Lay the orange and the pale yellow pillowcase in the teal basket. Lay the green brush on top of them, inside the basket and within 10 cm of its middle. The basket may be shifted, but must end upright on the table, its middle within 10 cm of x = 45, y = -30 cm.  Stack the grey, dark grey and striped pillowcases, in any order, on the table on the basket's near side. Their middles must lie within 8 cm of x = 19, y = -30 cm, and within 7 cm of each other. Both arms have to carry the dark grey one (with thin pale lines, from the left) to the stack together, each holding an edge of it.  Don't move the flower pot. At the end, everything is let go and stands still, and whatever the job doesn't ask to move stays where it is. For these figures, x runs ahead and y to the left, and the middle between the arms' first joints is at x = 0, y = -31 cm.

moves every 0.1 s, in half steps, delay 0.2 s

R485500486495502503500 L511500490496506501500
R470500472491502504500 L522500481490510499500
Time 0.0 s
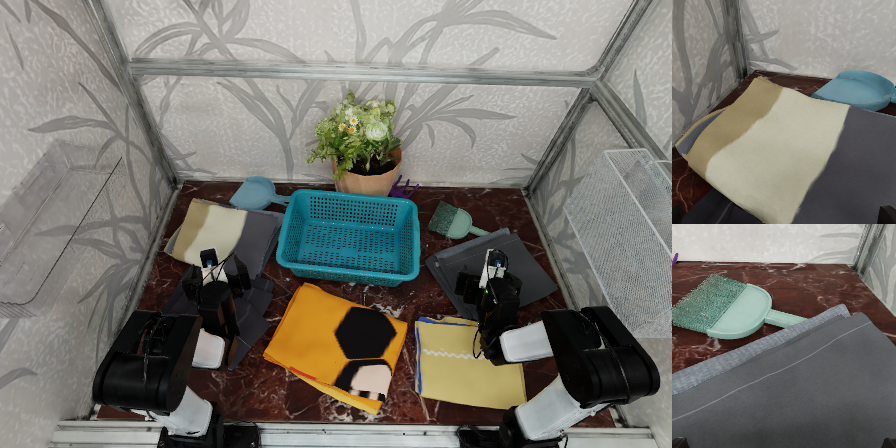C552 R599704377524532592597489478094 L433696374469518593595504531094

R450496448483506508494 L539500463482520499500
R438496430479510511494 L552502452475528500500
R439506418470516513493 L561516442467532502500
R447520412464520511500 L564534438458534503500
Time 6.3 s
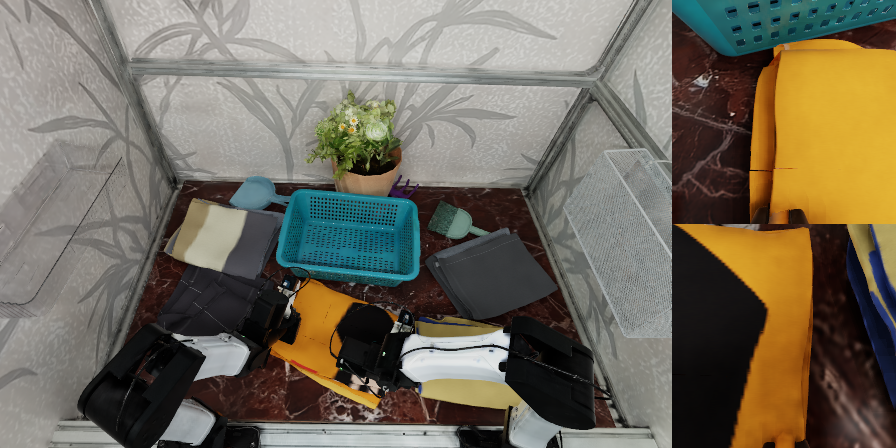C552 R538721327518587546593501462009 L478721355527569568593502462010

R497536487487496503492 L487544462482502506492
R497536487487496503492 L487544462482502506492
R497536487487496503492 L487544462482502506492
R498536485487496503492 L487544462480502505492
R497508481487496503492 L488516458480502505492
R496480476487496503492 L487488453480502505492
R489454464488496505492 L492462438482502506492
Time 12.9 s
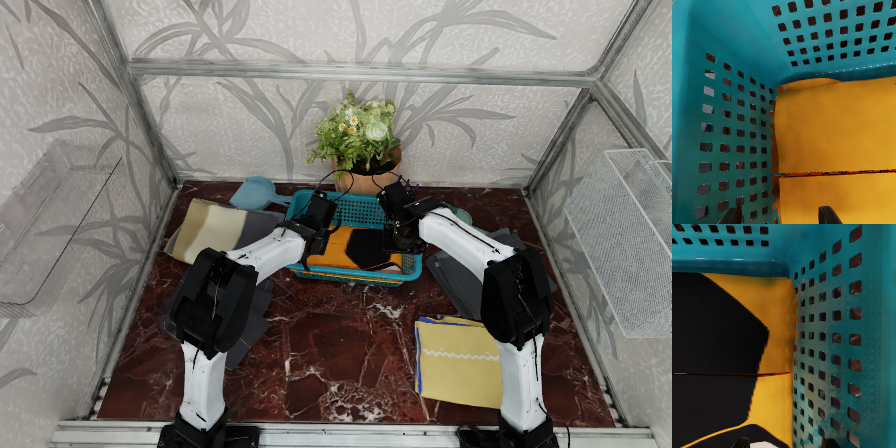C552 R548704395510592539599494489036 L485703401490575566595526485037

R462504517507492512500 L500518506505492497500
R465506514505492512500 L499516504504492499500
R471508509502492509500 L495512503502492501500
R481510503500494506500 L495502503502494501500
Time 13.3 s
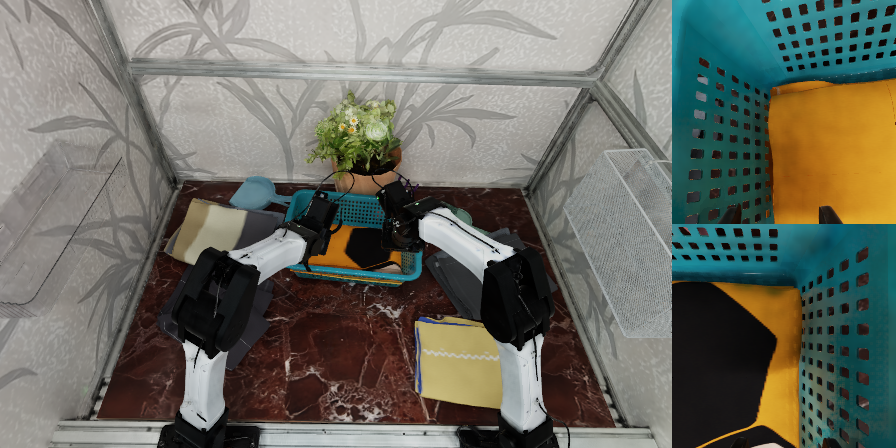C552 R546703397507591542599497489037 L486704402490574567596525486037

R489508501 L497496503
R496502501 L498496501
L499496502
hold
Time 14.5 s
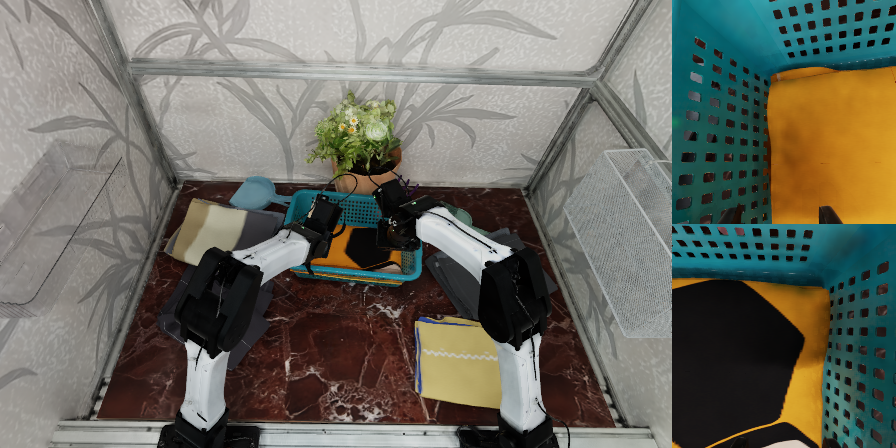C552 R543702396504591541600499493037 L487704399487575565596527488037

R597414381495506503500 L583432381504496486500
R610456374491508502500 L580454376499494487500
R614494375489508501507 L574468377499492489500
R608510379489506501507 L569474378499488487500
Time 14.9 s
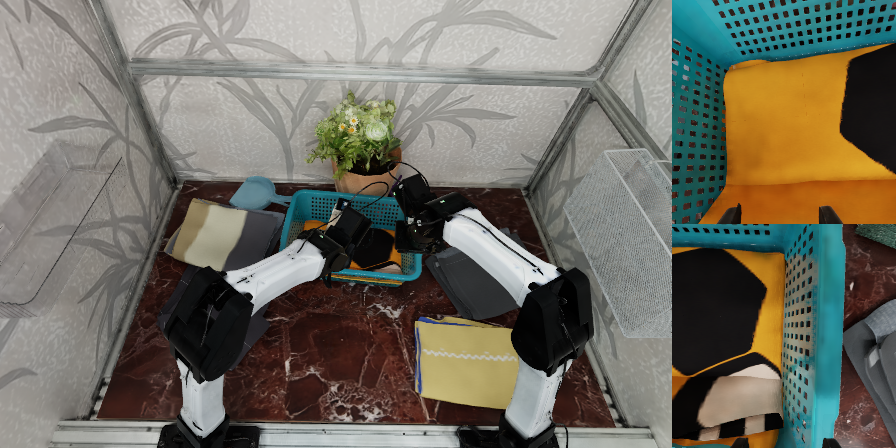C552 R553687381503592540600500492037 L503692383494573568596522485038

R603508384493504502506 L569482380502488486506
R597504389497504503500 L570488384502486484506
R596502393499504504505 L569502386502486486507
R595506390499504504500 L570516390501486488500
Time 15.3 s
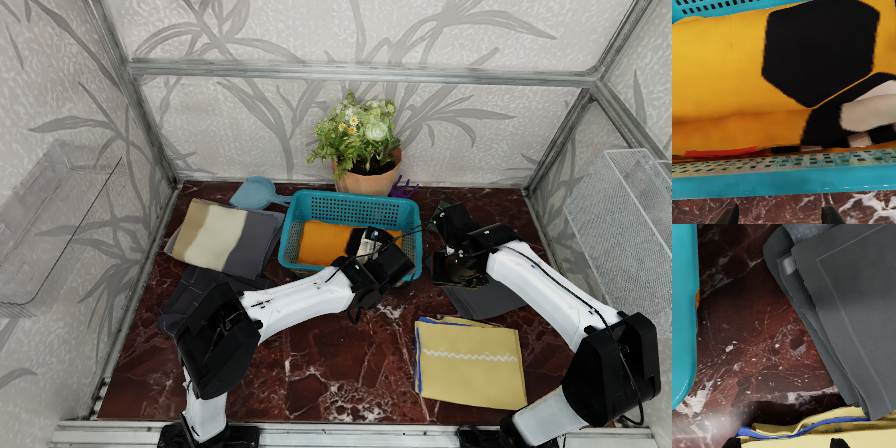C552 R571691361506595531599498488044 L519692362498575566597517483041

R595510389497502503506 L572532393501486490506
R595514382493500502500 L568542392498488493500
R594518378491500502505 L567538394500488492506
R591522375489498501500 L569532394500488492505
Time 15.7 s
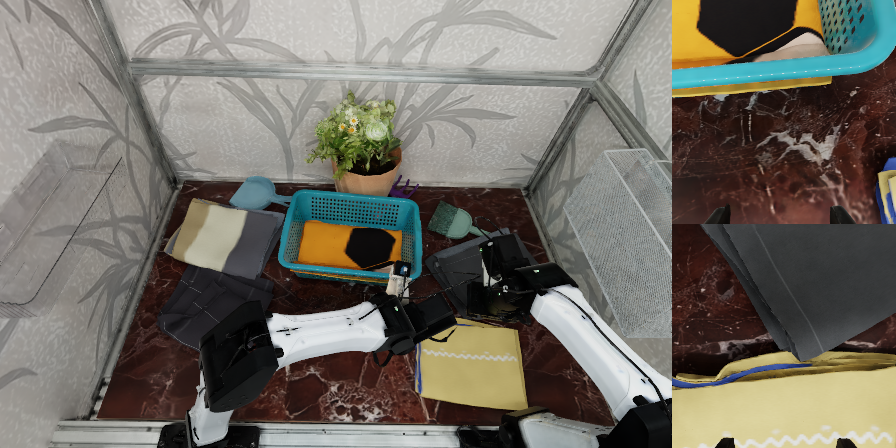C552 R587693344505595531599500483051 L535695343504575567598509484049

R578522384487494503500 L562528405502488492506
R565520393487490503500 L553526415502488494500
R537514423489486503500 L527520443501488498500
R515512442491484504500 L509512465501488502500
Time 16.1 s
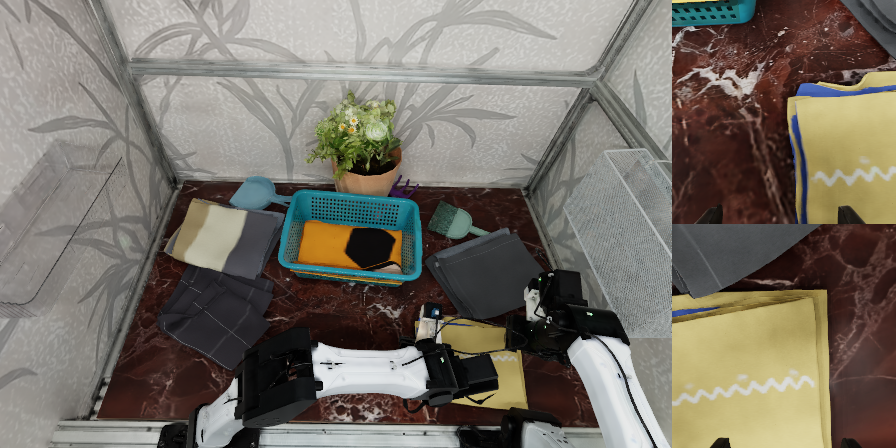C552 R604696326508596527597499476054 L551701324509575566599501485056

R496506468495482505500 L491502487503490505500
R491504479497488503500 L482498504504492507500
R490502485499492504500 L480498507504496509500
R489500487 L481498508504498509500
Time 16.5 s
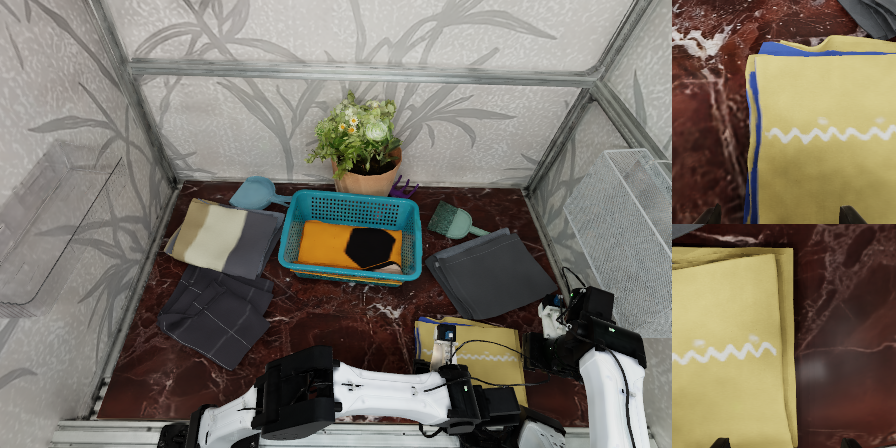C552 R609698319507597523598498480054 L557704316510575566599497488057

R491500487 L482498506504498509500
R491500487 L484498506504498509500
R492500490 L486498505502498507500
R496500493 L491498504
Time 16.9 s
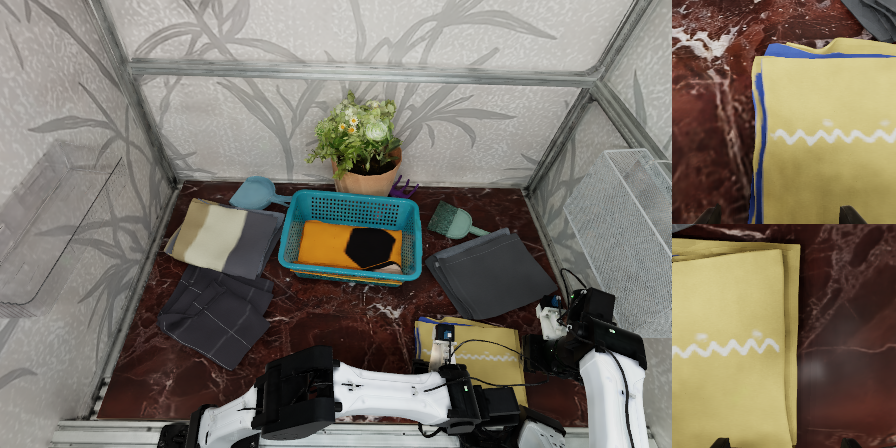C552 R609698318506597524598499483054 L556704317509574566599498489057

R497500497 L493500502
hold
hold
hold
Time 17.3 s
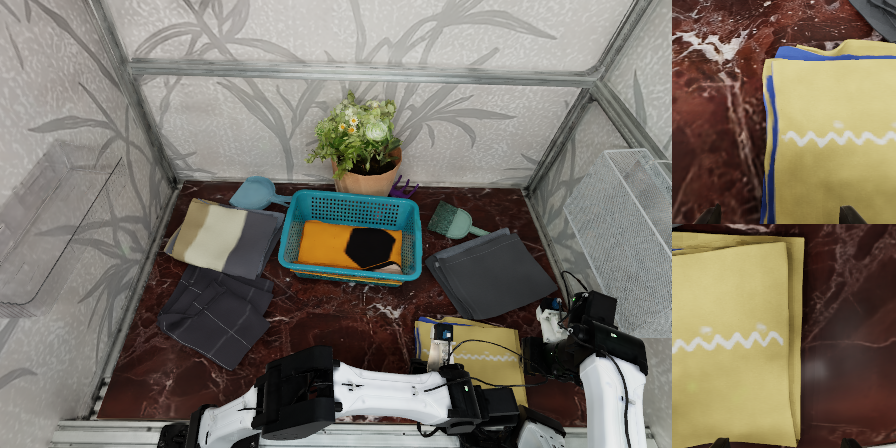C552 R608698317505597524598500483054 L554703317506574567599501489057

hold
R500516506 L501514513
R501532511 L502526525
R503558519 L501548544500498500500
R505570530504498499500 L501568558499496502500
R508560533507498498500 L503566550
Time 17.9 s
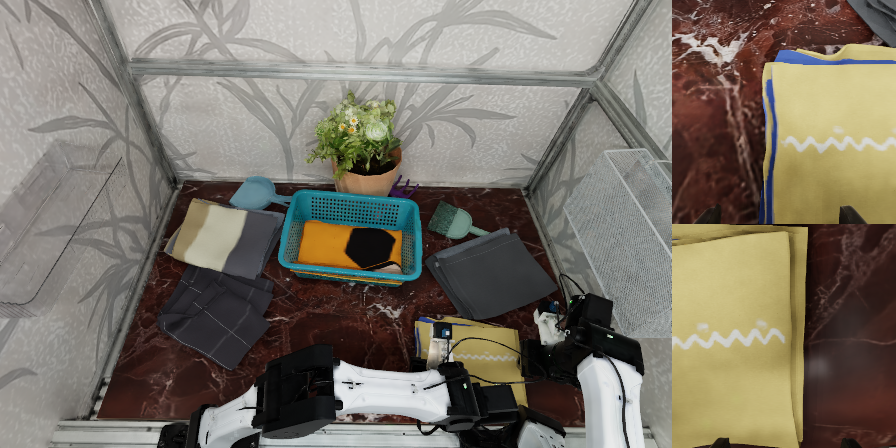C552 R608701316504597522599500483054 L554704319506574567600500491057

R511558538509498496500 L508572539
R512560542512498495500 L509572529
R511564538512498495500 L512574516
R510560534512500495500 L510578509
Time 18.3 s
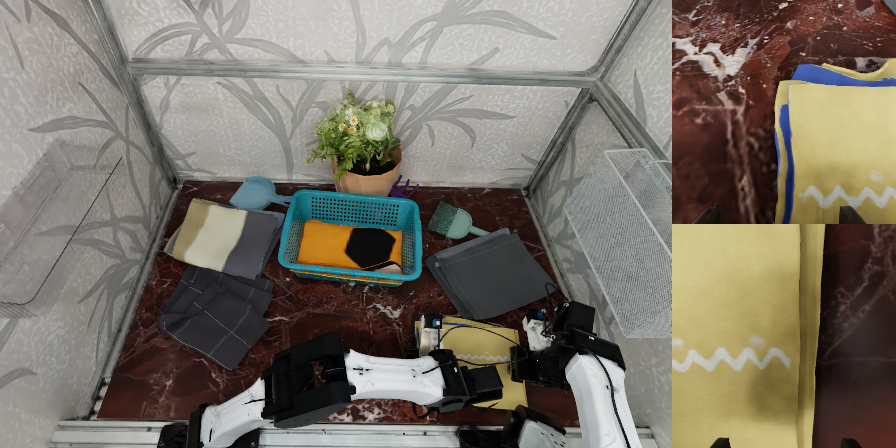C552 R607713318502598519599501484054 L553714327502574568600502494057

R512540534514502493500 L509564504
R510528532514502495500 L508554500
R510520525510502494460 L503554495493504502460
R508520517507502496460 L501552490488506505460
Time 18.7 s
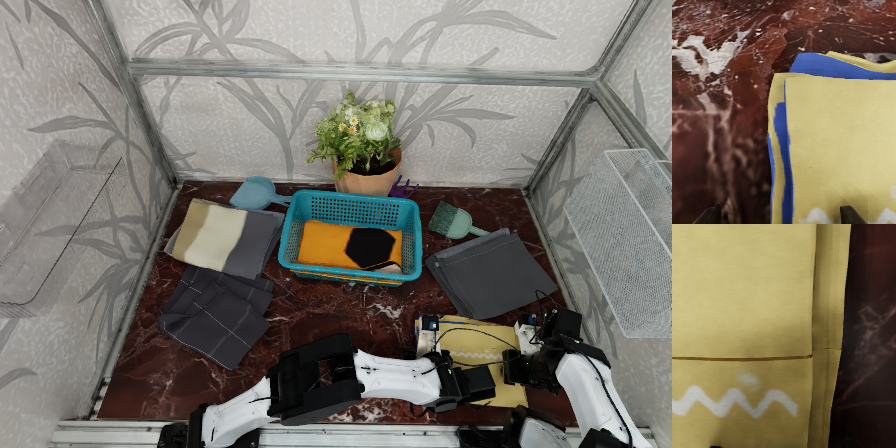C552 R607721320502598521599501485054 L554720330504571570600500495057

R516518508503504490463 L491552487487506511461
R507520496497502495483 L490550485487506511482
R500520494496502499492 L497550481483508508492
R500520494496502499492 L497550479483508508492
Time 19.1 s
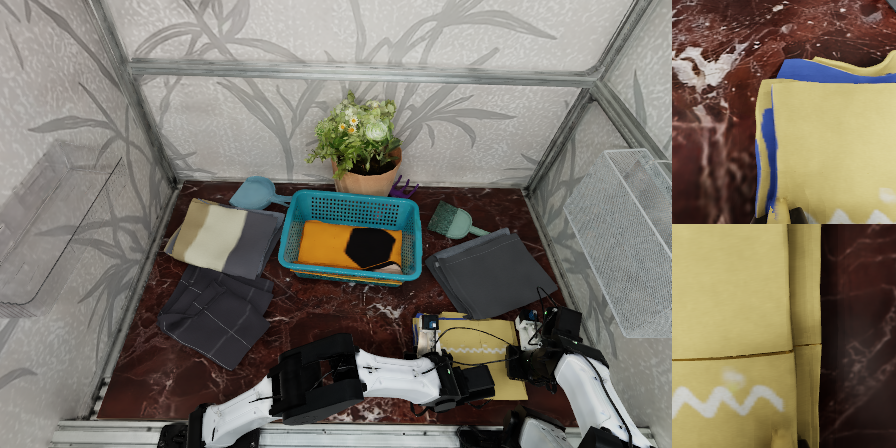C552 R609721323504596526599500485009 L555720332504569572600499496009

R500520494496502501492 L497548481486508507492
R502498494 L499518481486508507492
R502476492 L499488479486508507492
R500448494 L514460479484508506492
R497424497 L528434478484506506492
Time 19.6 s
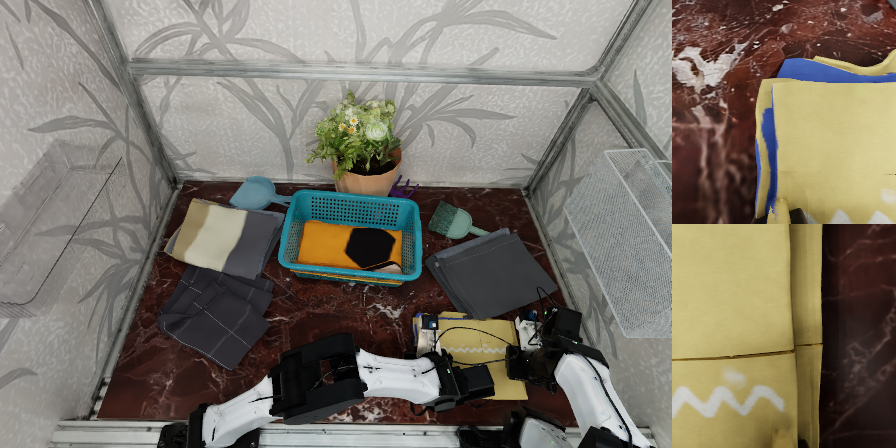C552 R609721323504597526599500485009 L555720332504569572600499496009

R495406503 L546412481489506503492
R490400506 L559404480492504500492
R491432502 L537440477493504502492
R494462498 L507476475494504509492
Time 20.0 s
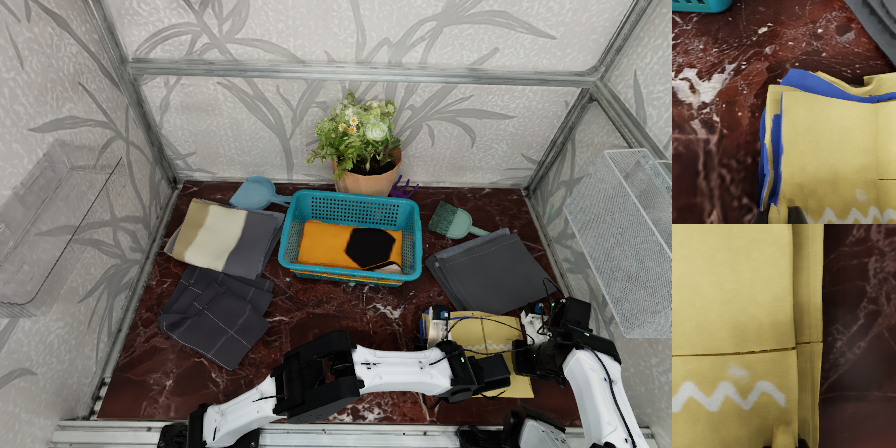C552 R608711322504597524599500486009 L560710332504572569600499495009

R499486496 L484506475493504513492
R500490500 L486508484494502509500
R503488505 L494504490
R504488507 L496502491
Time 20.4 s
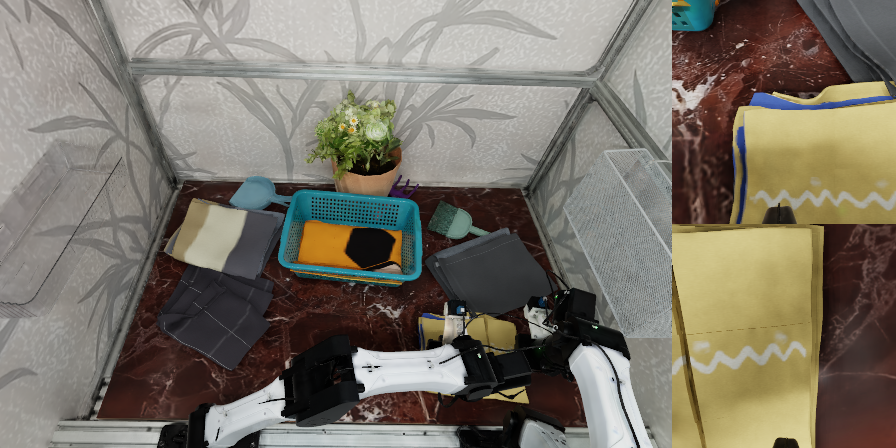C552 R607706322502597522599501485000 L564704330504573568600501493000

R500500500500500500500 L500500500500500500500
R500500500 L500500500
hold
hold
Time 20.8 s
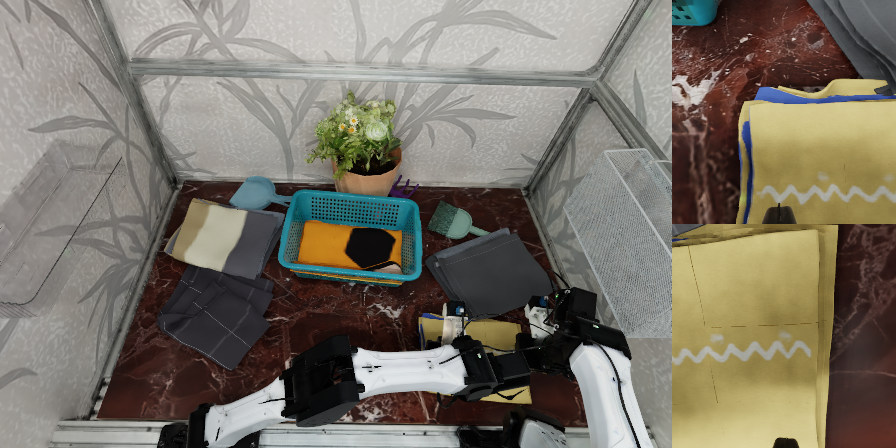C552 R607705322503597523599501485000 L563705330503574567600502493000

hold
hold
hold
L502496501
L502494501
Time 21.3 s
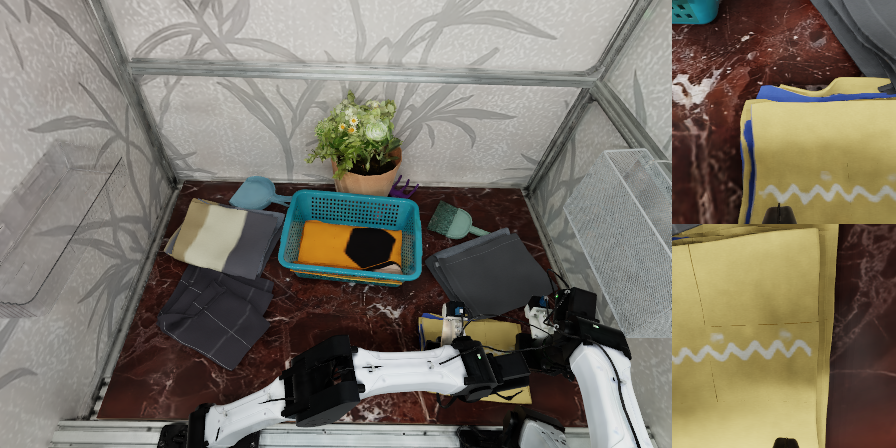C552 R607705322502597522599501485000 L563706330503574567600503493000

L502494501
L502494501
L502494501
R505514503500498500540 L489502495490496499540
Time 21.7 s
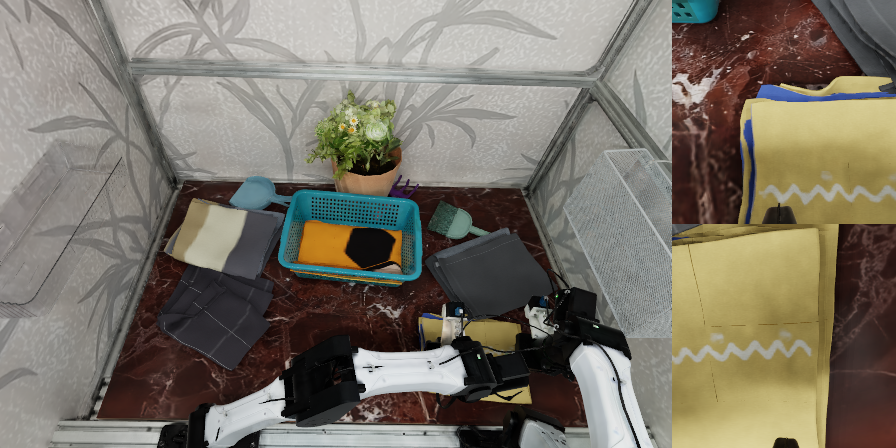C552 R607705322502597522599501485000 L563706330503574567600503493000

R510526509502496499540 L476512490482492499540
R520550518502492499540 L467532493473490499540
R526570526502490499519 L462548496469488500519
R524568527505490497512 L475548508476490496512
R519554530509490496500 L493538519486492490500
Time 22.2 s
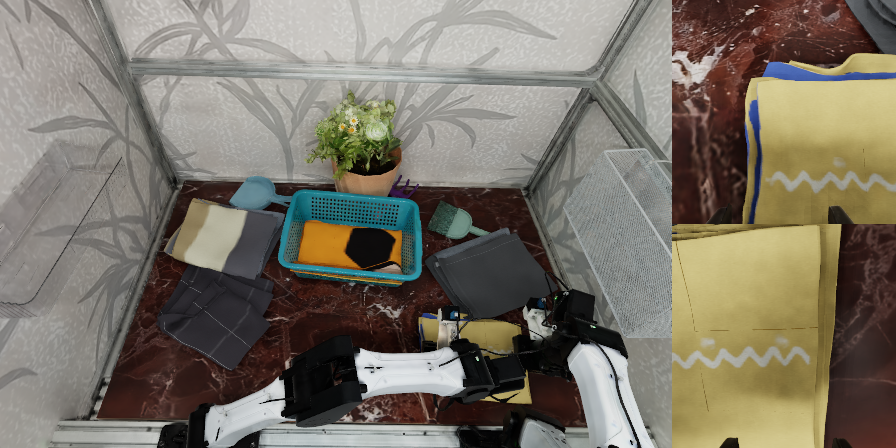C552 R608710322502598521599501486051 L560711328500578562600505495051

R515538529514492495500 L506532518493496488500
R514522526513496497500 L510516511495498488500
R508522517509498498500 L511518507496500491500
R505522512506498500500 L507522506496500493500
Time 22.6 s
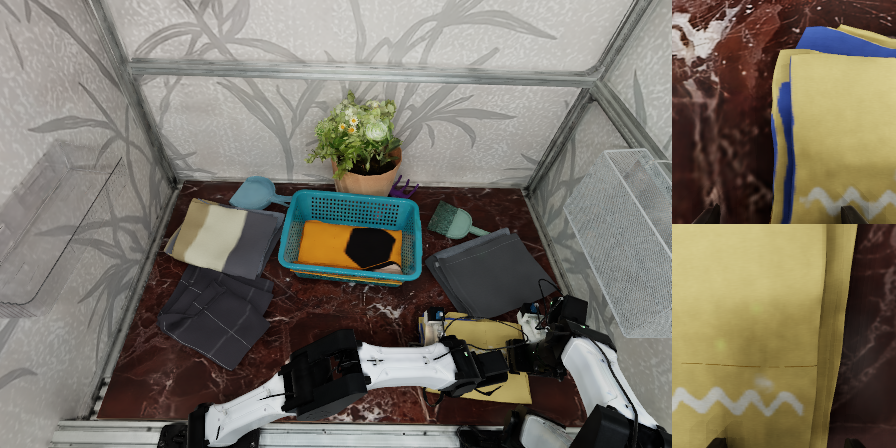C552 R610719324502598520599501490057 L557720330497582557600505498058

R502526507 L503528505495500497500
R501526502 L501534504492500498500
R499524502 L499538502492500500500
R500524500 L498540501492500500500
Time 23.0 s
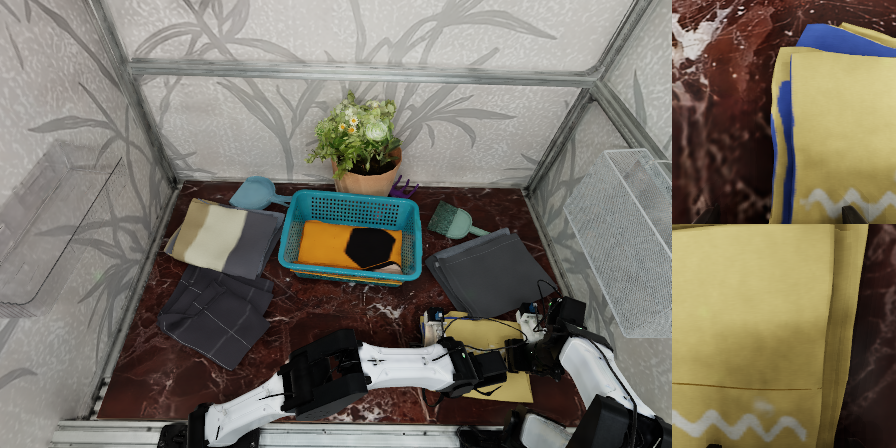C552 R611721326502597522600500490057 L558720330500581558600502499058

R499528498 L498544501489500501500
R499530498 L496550499489500501500
R499532496 L494552498489500503500
R498532493500500500460 L495552497489500503460
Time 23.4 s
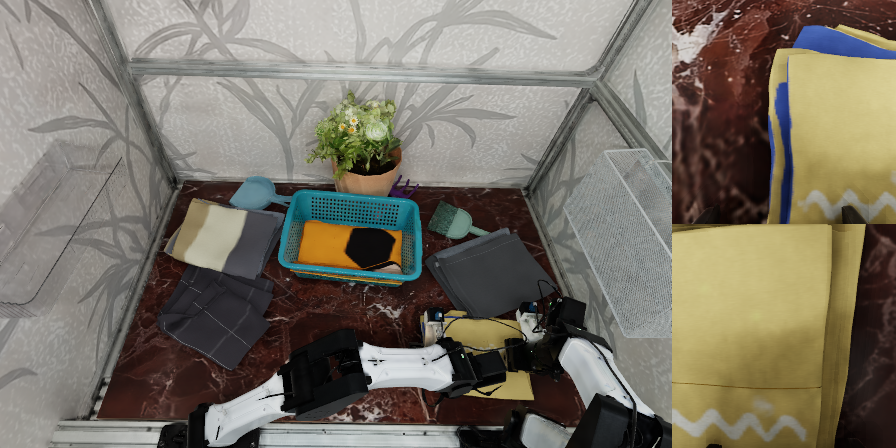C552 R611721327503597524600500491057 L558721331501580560600500499058

R499530489498500501460 L493550496486500505460
R508528486495502495460 L483550493487502509461
R501532473490502499480 L483550493487502509481
R493530473491500504492 L493548494486502505492
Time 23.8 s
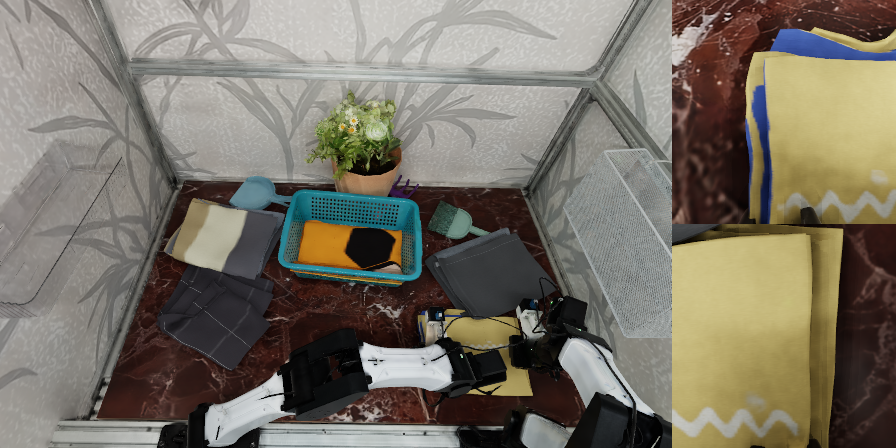C552 R612721330503596529600500491014 L559721332502579561600498499015

R491526473488500505492 L494548492486502505492
R489528472488500505492 L494548492486502505492
R489526472488500505492 L494548492486502505492
R489524472490500506492 L494548492486502505492
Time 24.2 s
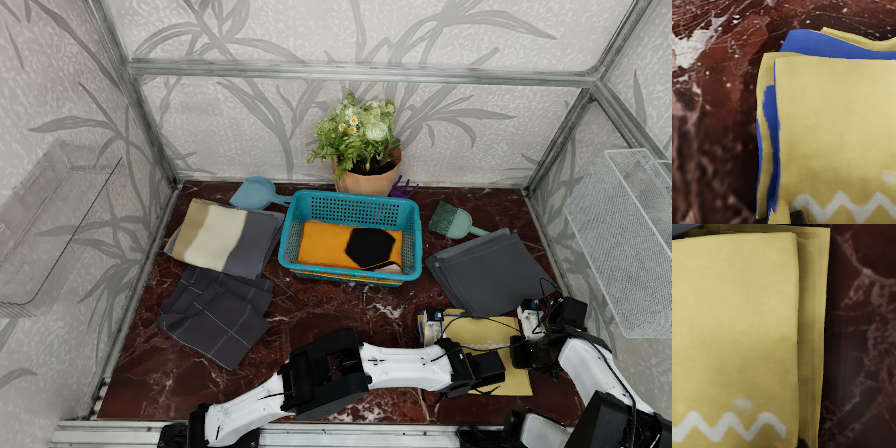C552 R613721330504596529600498491009 L558721332501579561600499499009

R489526472488500505492 L494548492486502505492
R489526472488500505492 L494548492486502505492
R489526472488502505492 L494548492486502505492
R489524472490502506492 L494548492486502505492
R489526472488502505492 L494548492486502505492
R489526470488502505492 L494548492486502505492
R491502471488502505492 L494516492485502502492
R493478471488502505492 L496482493485502500492
R491452473488502505492 L508456492486502490492
R488430476490502506492 L525430492485502478492
R485418479493502504492 L546404491487502463492
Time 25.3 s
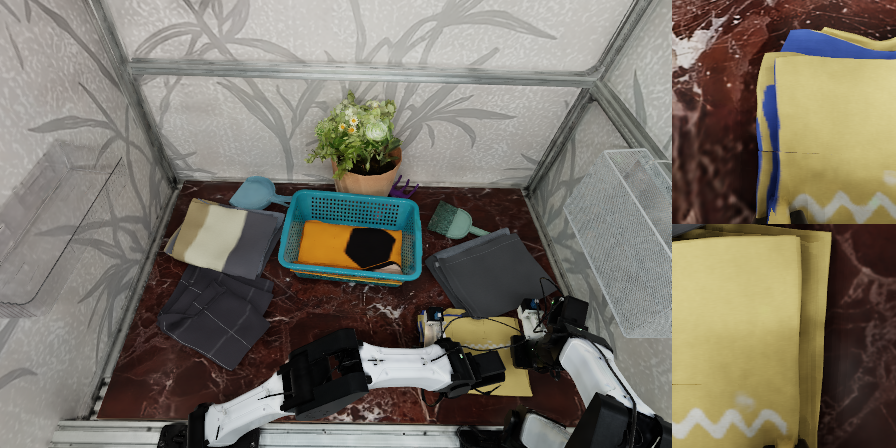C552 R613719329504596528600498492009 L558721332501580560600499499009

R482414481493502504492 L564378494492502450492
R486442484493502504492 L554394498495502457492
R490472485493502504492 L542420499496502468492
R496496484493504502492 L525450500497502481492
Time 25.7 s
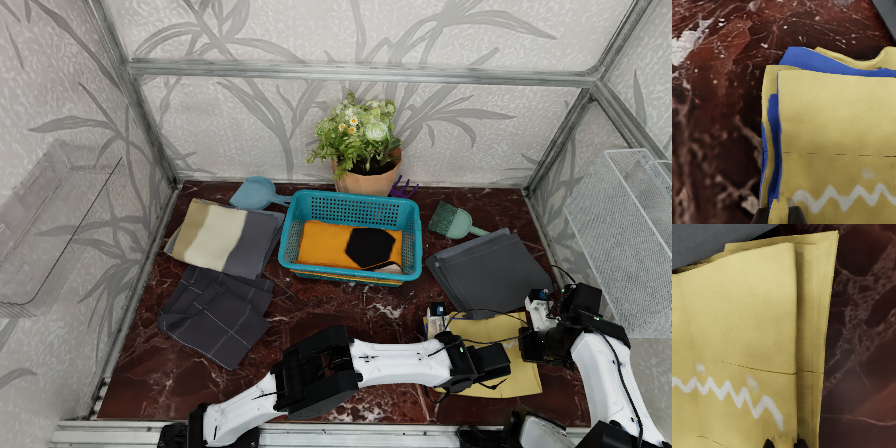C552 R611706328503596526600499492009 L562713330510582557599488499009

R497498489 L516464500497500487492
R500498494 L514466504499500487492
R499498496 L514466504499500487492
L513466505501500488492
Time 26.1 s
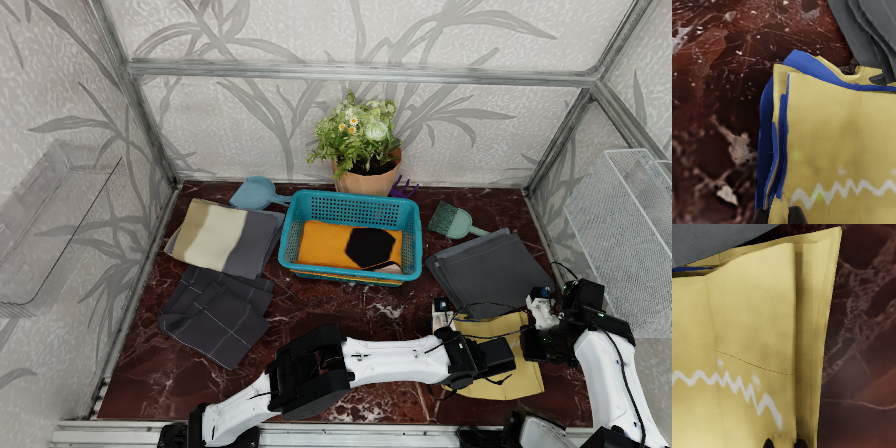C552 R610705327502597524600500491009 L565709329516582555598482498009

L511468505501500490492
R502496499 L509476504500500492492
R502496501 L503488505
R503496503 L498498506
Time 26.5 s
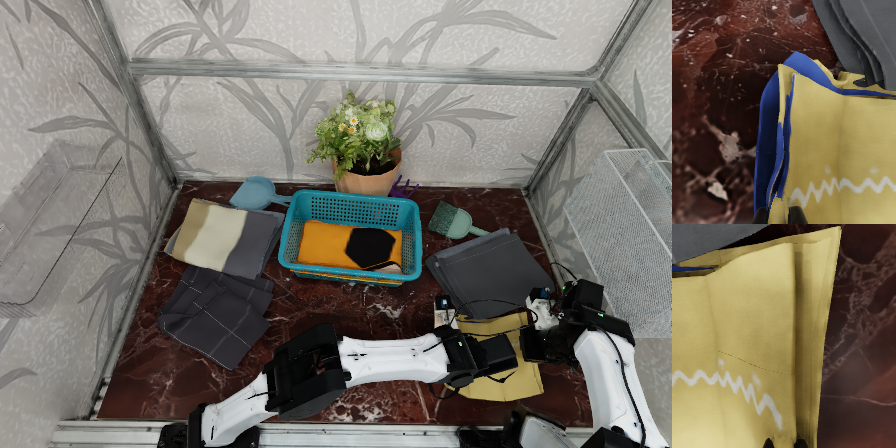C552 R610705326501597523600501491009 L566706329520581555597478498009

R503498503 L497504505
L495504505
L495504503
L495504503
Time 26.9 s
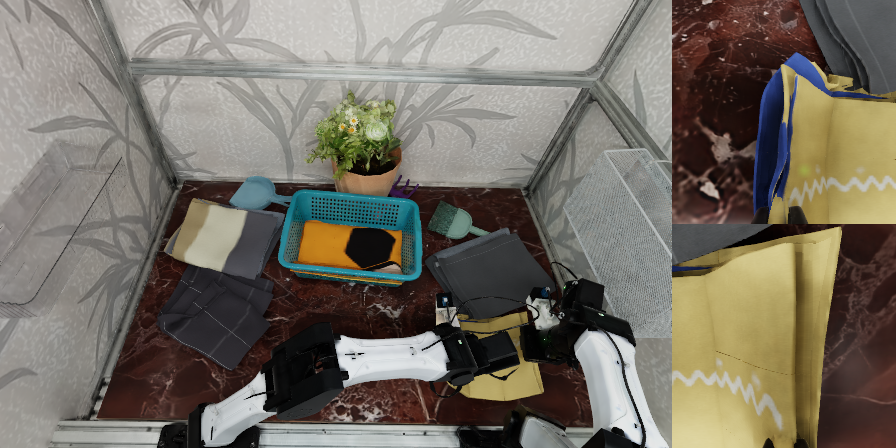C552 R610704326502597523600501491009 L567704330521581555597476498009

L496504501
L496504501
L496504501
L496504501
L498504501
L498504501
L498504501
L498504501
L498504501
L498504501
R492482508501500504492 L489484510
R483462516502500509492 L481466516
R468428529502500515492 L467428531
R454408535500500523492 L459392539
R440396538498500531492 L453366544
R433396534495502534492 L456358542
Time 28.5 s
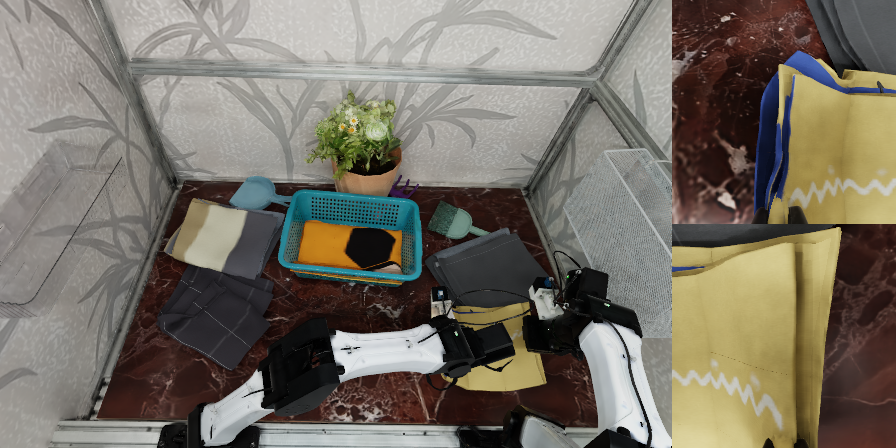C552 R609696331501597526600502492009 L563701333518581555598478500009

R422408535492504537492 L447374544
R413416539492504539492 L436396545497506503492
R404438551491504541492 L424428554495508511492
R397452560491504541492 L417444565496508514492
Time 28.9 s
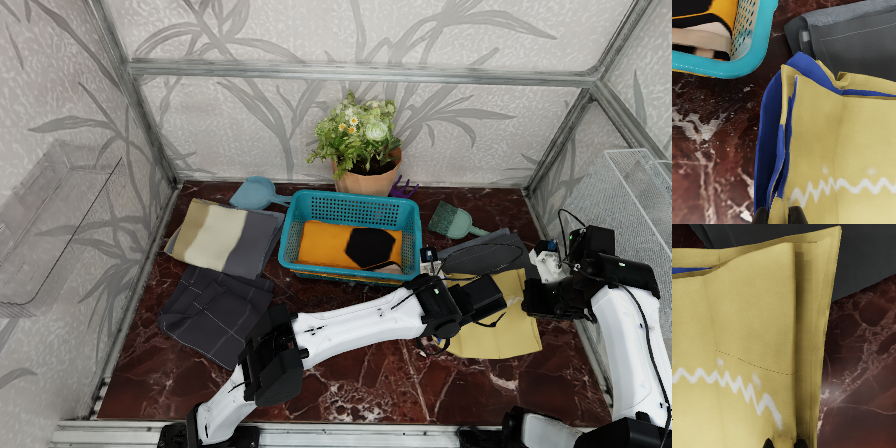C552 R601677341489595530599513493009 L555679343520579557597474502009

R391474569492504539492 L413464572496508515492
R390488574492504537492 L413474579496508514492
R390496579494504538492 L413482580499510512492
R391498585495504536492 L414492585499508512492
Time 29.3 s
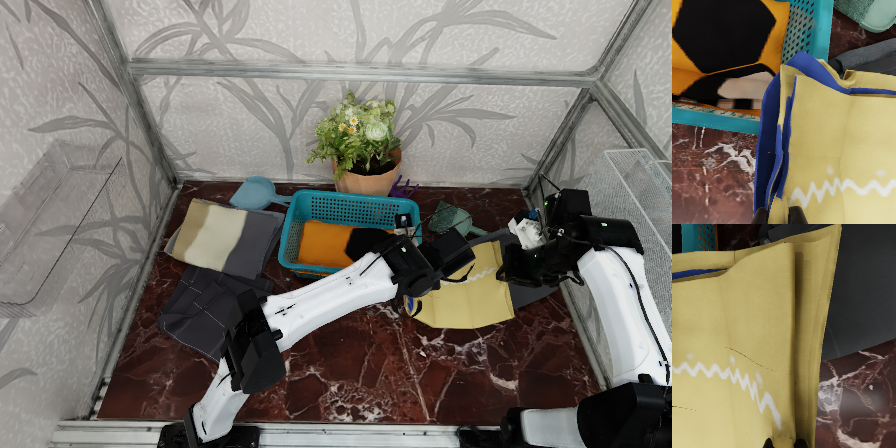C552 R587669354475592529596528494009 L541672356514582555598481503009

R390496587497504536492 L415496587501508511492
R387494590499504537492 L422492591504510509492
R388494588499502537492 L422492591504510509492
R387492590499502537492 L426488594504510507492
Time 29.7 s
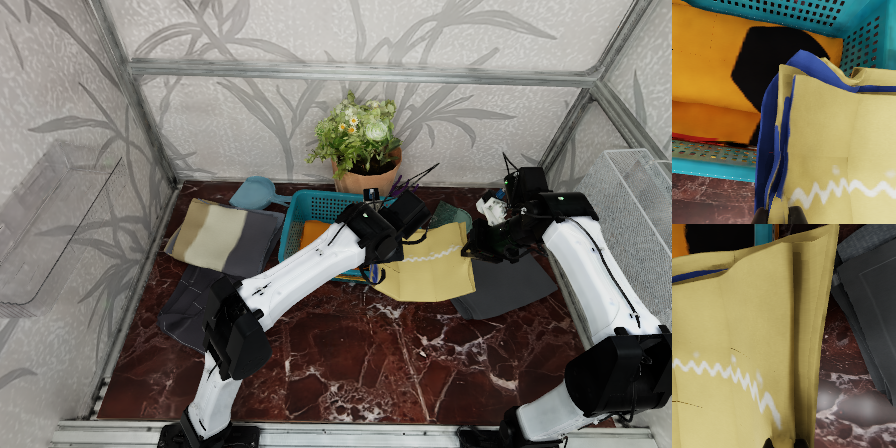C552 R572670368463589528591540493009 L524671370507584553599489504009

R387492592499502537492 L428486595505510505492
R384490594501500537492 L433486598507510506492
R387494592501500537492 L439494600507512506492
R391498593502500538492 L443512599504512507492
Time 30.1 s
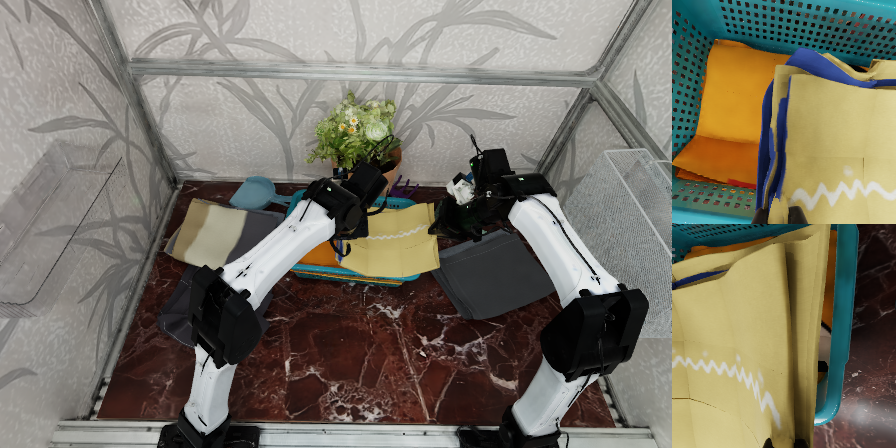C552 R556670383452583528585552492009 L506671384501585553600496505009

R412524574500500515492 L464550582500514506492
R432548555498500491492 L483574564499514504492
R457574530498500468492 L511598538500514500492
R480596513496500453492 L529614524501512498492
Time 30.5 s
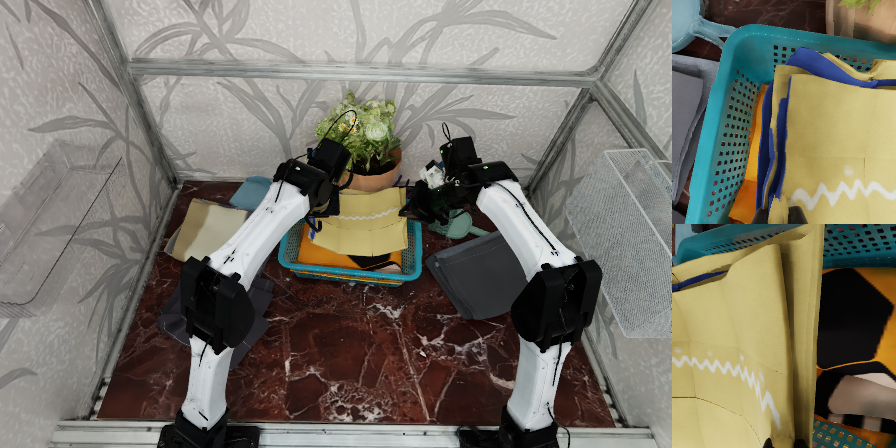C552 R542673396444578528579560492009 L492671397496584554600501505009

R500610506494502443492 L535614517503512495492
R512616509495504439492 L538598522509510490492
R520606511501502451492 L535578524511510488492
R524594510503502466492 L531564525511508488492
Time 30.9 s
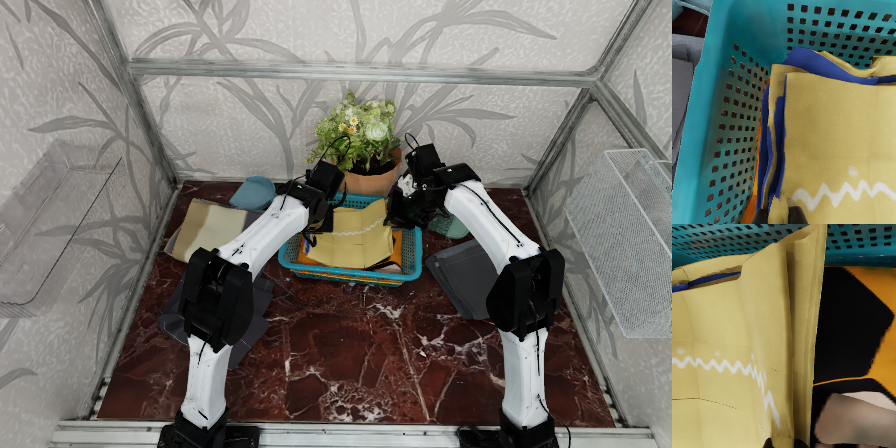C552 R536686397461589524590542492009 L489691398493587550600506503009

R524568510503502480492 L529544524511508488492
R518550511505500489492 L527530524509506488492
R507528512505498495530 L525518521507506489529
R504522509502498499530 L525512517506506491529
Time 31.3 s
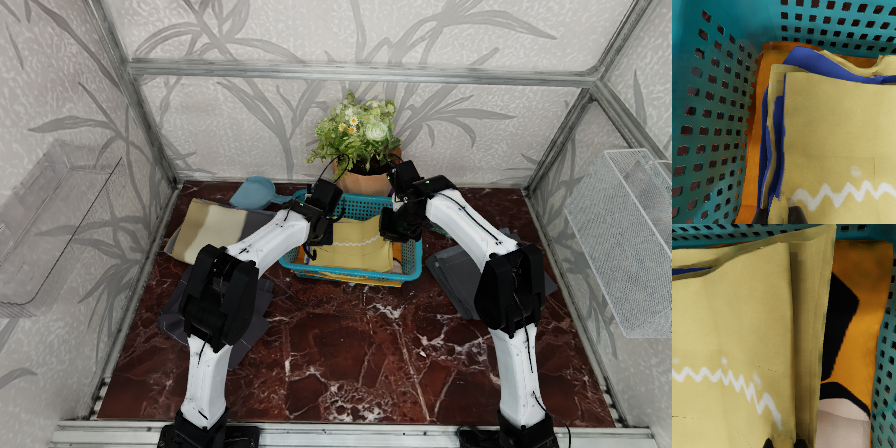C552 R538699397477595523596526490009 L489701398495586551600505502009

R502512509502498499522 L524512512504506493522
R502512509 L523516506502506494500
R502512507 L522516504500506494500
R500512506 L522518504499506496500
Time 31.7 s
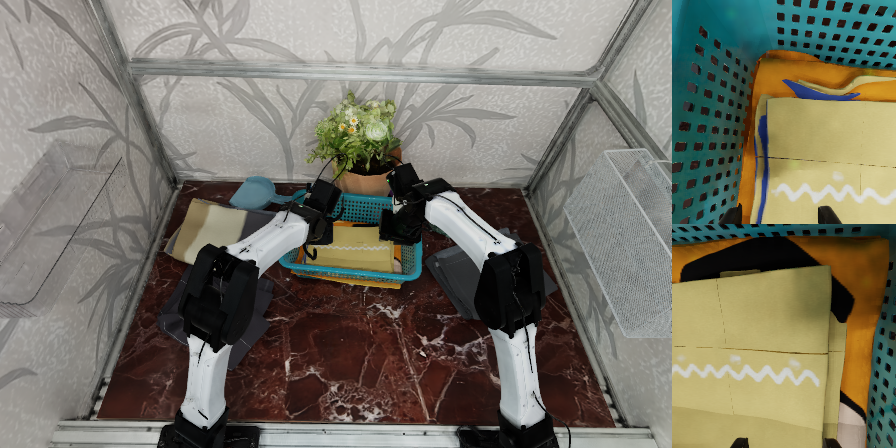C552 R539700397479595524597524491037 L490700400497584554600503502037

R500512506 L520518501499506496500
R501512502 L516518500497506497500
R502512501 L511518497
R502512499 L507514498
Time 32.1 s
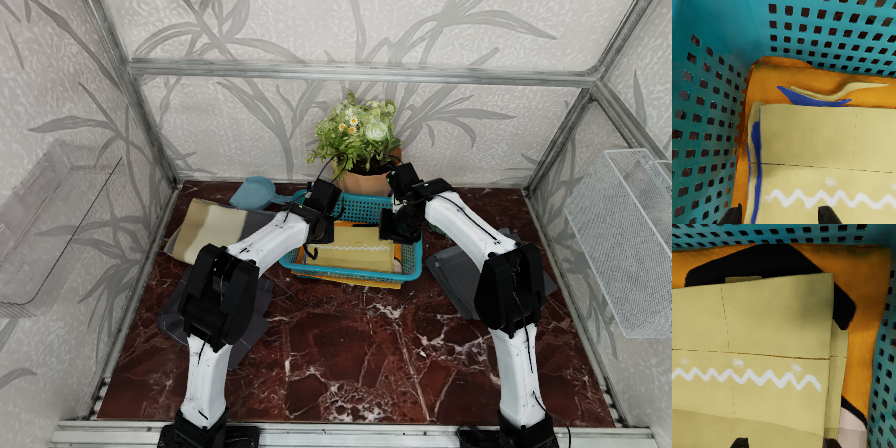C552 R538700398478594525597525492037 L491700401499583555600500502037

R502510499 L502506499
R502506499
hold
hold
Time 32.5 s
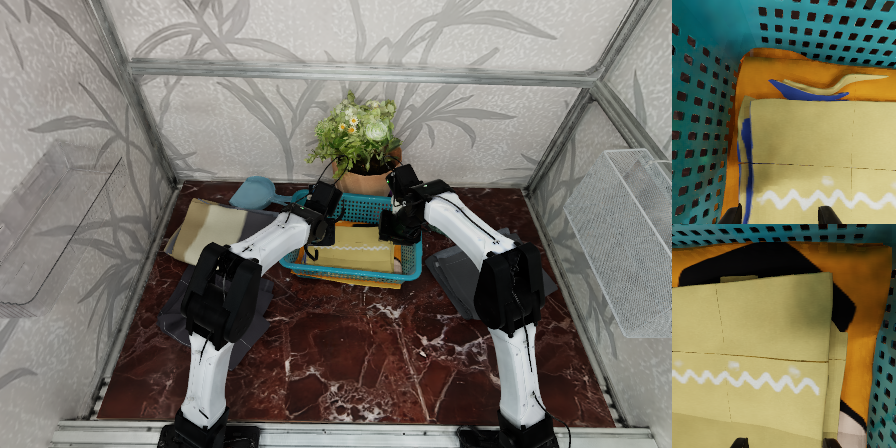C552 R539702398479595525597524492037 L492703401500584554600500500037

hold
R503474497 L500472494
R505450495 L500448485
R519424484502498501500 L484424473498500499500
R532406473504494499500 L472400466498502499500
R562424446507484496500 L433406449492508500500
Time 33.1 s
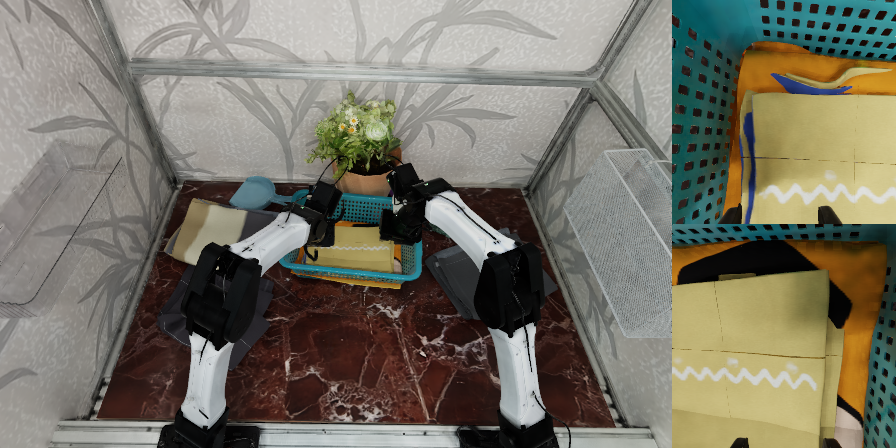C552 R539700398479595524597524492037 L491703400499585552600501500037

R583428427514474493500 L403418437484512500500
R604436411521464491500 L366448428475516502500
R606442420529458493500 L351482415465518505500
R604452426533452492500 L355506406459524508506
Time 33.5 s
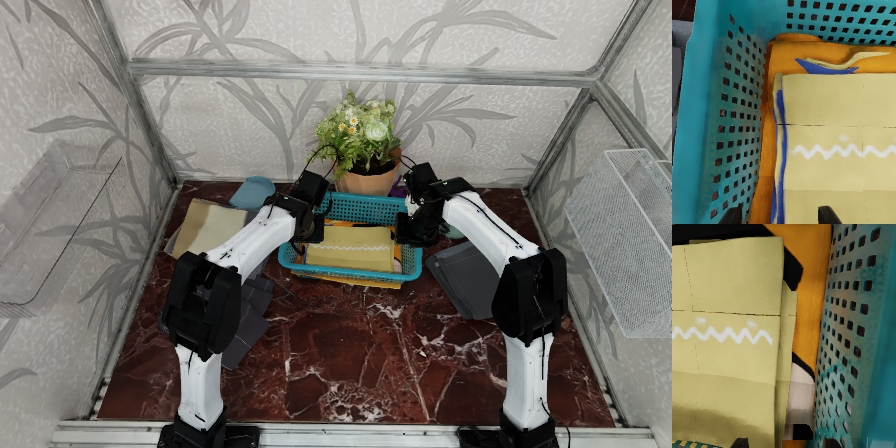C552 R550695389482596522598519498037 L482692394501588548600501496037

R601460429534450490500 L366512403459528506506
R592476433533448492500 L370510404462530504509
R583486437531446492500 L371508402462530502506
R563514450529448493517 L372508404464530503508
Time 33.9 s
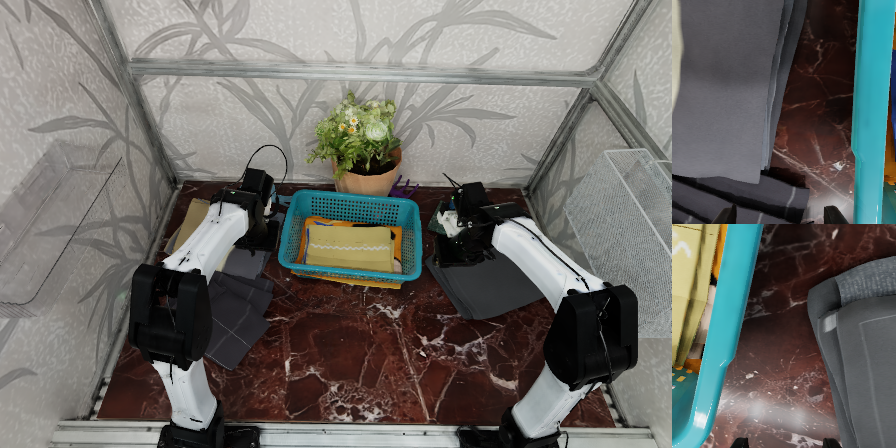C552 R570692374484595527598512517037 L457694384500595530599503491043

R545534464529450493517 L375510403462532502506
R519530482526458496513 L388508408465532501507
R507516498523466500505 L401508414467530500500
R492488514522476504500 L431506432473526499500
